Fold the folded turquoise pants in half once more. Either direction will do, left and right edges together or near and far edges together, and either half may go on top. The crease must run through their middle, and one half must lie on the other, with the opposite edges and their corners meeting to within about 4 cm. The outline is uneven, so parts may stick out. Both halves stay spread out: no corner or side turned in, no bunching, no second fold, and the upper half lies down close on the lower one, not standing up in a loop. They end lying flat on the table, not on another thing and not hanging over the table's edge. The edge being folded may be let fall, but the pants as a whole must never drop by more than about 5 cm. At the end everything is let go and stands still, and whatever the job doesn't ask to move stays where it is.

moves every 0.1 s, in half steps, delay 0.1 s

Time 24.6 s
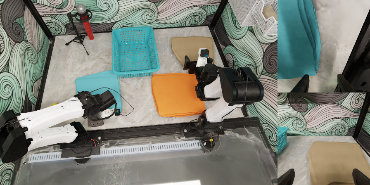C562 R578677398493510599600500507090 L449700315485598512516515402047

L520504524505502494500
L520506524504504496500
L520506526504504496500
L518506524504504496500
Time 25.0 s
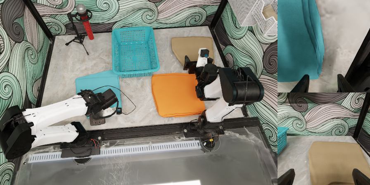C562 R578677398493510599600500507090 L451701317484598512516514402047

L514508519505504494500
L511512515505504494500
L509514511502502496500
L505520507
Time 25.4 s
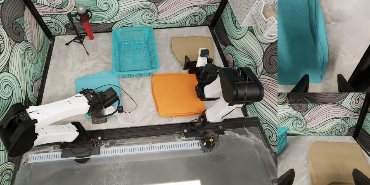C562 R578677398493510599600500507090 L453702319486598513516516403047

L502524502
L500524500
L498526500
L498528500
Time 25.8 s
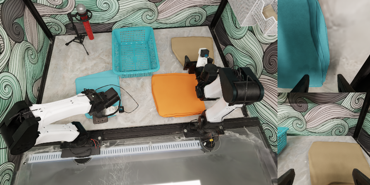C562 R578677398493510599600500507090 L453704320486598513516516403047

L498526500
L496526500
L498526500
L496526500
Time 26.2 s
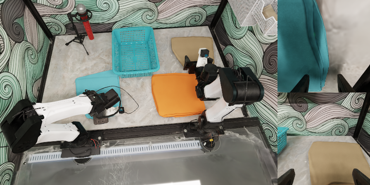C562 R578677398493510599600500507090 L453706320486598513516516403047

L498526500
L498526500
L496528498
L500500500500500500500
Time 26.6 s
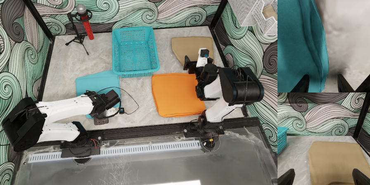C562 R578677398493510599600500507090 L453708320485598513516516403047

L500500500
hold
hold
L502502500500500500460
L502502502500500500460
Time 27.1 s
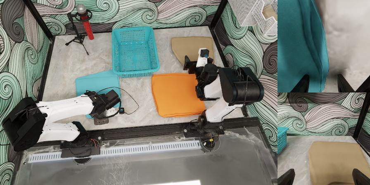C562 R578677398493510599600500507090 L453708321485598514516517403036

L502504496498500498476
L499506492496500500491
L499506492496500500492
L499506492496500500492
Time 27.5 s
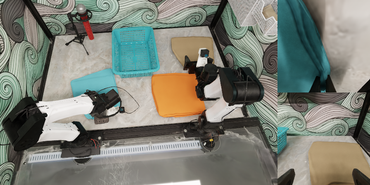C562 R578677398493510599600500507090 L453708322485598516516518403009

L499506492496500500492
L499506494
L499506494
L499506494
L499504494
L499504494
L499504494
L499504494
L499504494
L499504494
L499504494
L496468500493500489493
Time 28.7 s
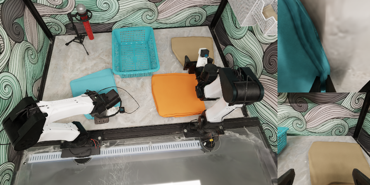C562 R578677398493510599600500507090 L453708322485598516516518403009

L495432508488498481493
L492400519484498476493
L493380534484502478493
L486384543483506484493
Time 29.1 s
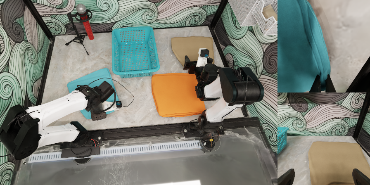C562 R578677398493510599600500507090 L452699324495599508525510404009

L482392545483508488493
L478400548481510490493
L475402550481510490493
L473402554487508493493
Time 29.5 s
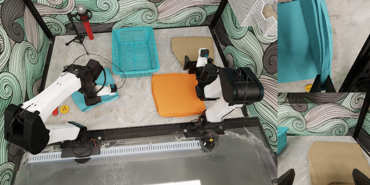C562 R578677398493510599600500507090 L449684334502600500530499405009

L473402554491506493493
L471416554492504495493
L469430557492504497493
L474450544494504497493
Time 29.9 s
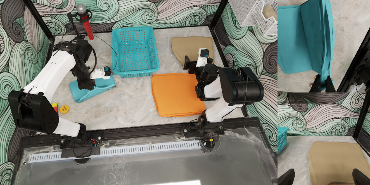C562 R578677398493510599600500507090 L445671345506600494532493406009

L473470550494504499493
L471482556494502499493
L471488558
L470500562496502502493
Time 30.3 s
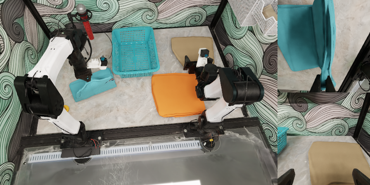C562 R578677398493510599600500507090 L441669355508599490534487407009

L470506564498502502493
L473508558
L472518562498502502493
L472522566
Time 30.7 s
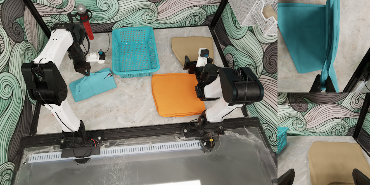C562 R578677398493510599600500507090 L438672365510599486536484408009

L472524564498502502493
L472532564
L474538564498504502493
L477536556498504502493
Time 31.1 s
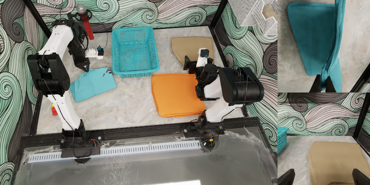C562 R578677398493510599600500507090 L434678375510598485537482409009

L477542556496504502493
L477536558498504502493
L477528558500502502493
L482514539
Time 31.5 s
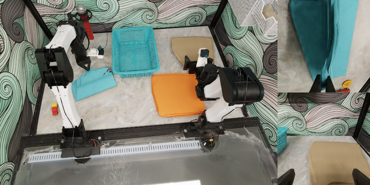C562 R578677398493510599600500507090 L432687383511597480538477410009

L486512523
L488510517498504504493
L486512521
L486516521496502504493
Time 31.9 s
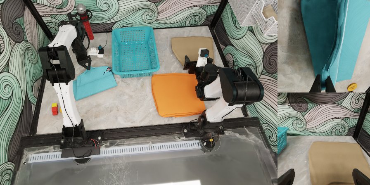C562 R578677398493510599600500507090 L431691387512597479538476411009

L485514513496502504493
L487512509494502503493
L487510507494504503493
L487512509494504503493
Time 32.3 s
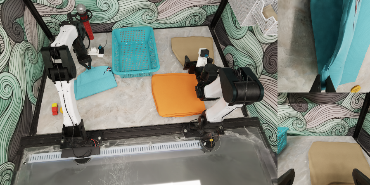C562 R578677398493510599600500507090 L430694390512597478539475411009

L487514509496502504493
L487510507498504504493
L488508505498504504493
L488506505499504506493
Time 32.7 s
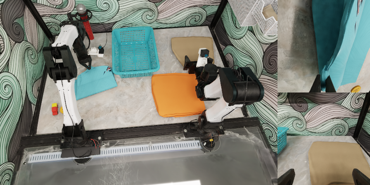C562 R578677398493510599600500507090 L430695391513596476539473412009

L488506505499504506493
L488506505499504506493
L488506505499504506493
L488504505499504506493
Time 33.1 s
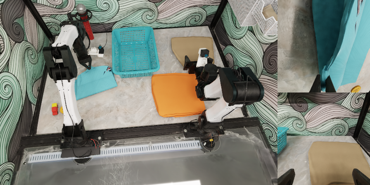C562 R578677398493510599600500507090 L430695391513596476539473412009

L488504503499504506493
L490502503
L492502503
L492502503
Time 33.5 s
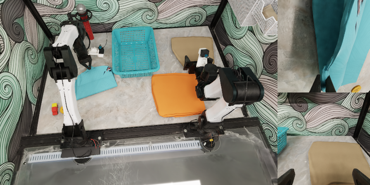C562 R578677398493510599600500507090 L430695391513596475538472412009

L492502503
L492502501
L494500501
L494500501
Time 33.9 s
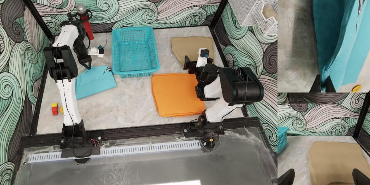C562 R578677398493510599600500507090 L429696391512596475538472412009

L496500502
hold
hold
hold
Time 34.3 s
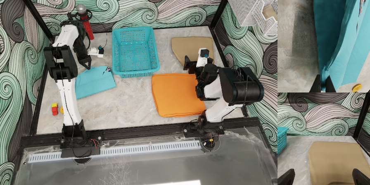C562 R578677398493510599600500507090 L429696391511596475538473412009

hold
hold
L500500504502500498528
L501500506504500498528
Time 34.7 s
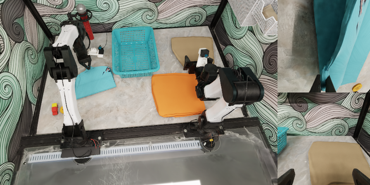C562 R578677398493510599600500507090 L428696391510596475538473411012

L504498502504498498520
L512492497501498494500
L516480495505498492500
L518466498513498493500
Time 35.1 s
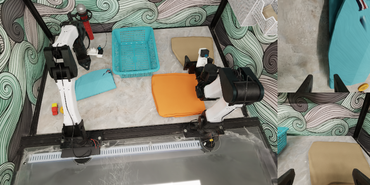C562 R578677398493510599600500507090 L426697394505598479538479410035

L518440498525498494500
L518408500537498495500
L520372504551498496500
L522358504556498497500
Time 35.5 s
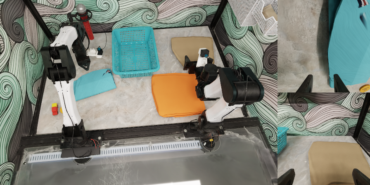C562 R578677398493510599600500507090 L425692393502599490538490408035

L524396502541498496500
L524438502523498492500
L524476500509498491500
L525490494503498488500
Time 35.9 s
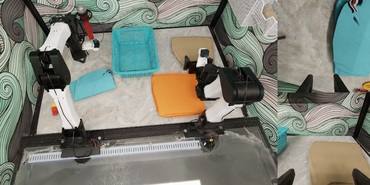C562 R578677398493510599600500507090 L424680394500600507538506408035

L527490492501500488500
L527488490501500488500
L525486490501498488500
L521486492501498490500
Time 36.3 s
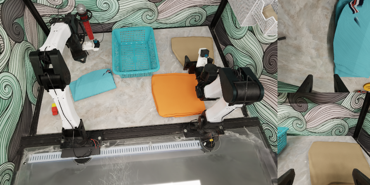C562 R578677398493510599600500507090 L425680394501600507538506408035

L515484493503498492500
L509484495
L505488494
L500496496
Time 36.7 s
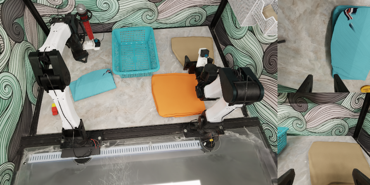C562 R578677398493510599600500507090 L427678394505599509539506408035

hold
L498504498
hold
hold
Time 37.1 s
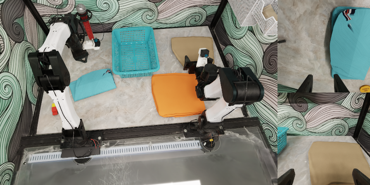C562 R578677398493510599600500507090 L427678393505600508540505408035

hold
hold
hold
hold
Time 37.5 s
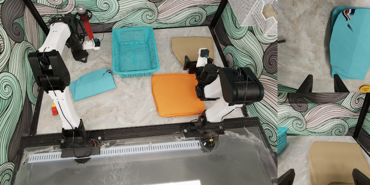C562 R578677398493510599600500507090 L427678393505600508540505408035

hold
hold
hold
hold
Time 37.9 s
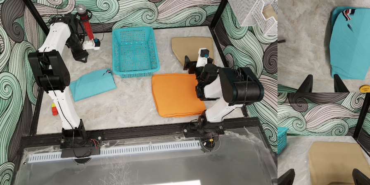C562 R578677398493510599600500507090 L427678393505600508540505408035

hold
hold
hold
hold
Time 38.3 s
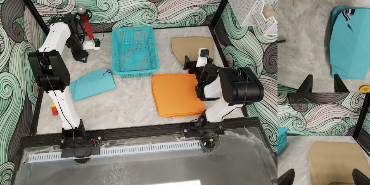C562 R578677398493510599600500507090 L427678393505600508540505408035

done
